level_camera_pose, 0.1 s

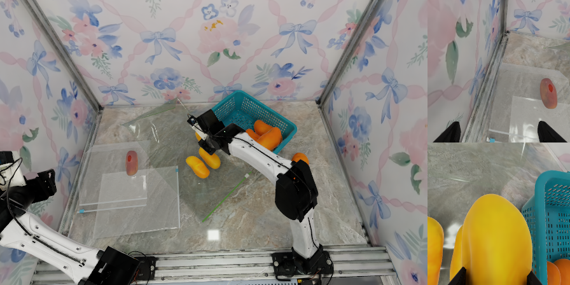R -22 770 520, -20 81 55, 65 -31 70, 46. L -504 600 281, -23 54 81, 96 -1 28, 74. Camera 918, -1 84 55, 100 1 0
R494693380480581555565469570046 L374650320477554581596499528074

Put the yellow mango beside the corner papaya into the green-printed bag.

R490688373482579559569467565042 L374650320477554581596499528075
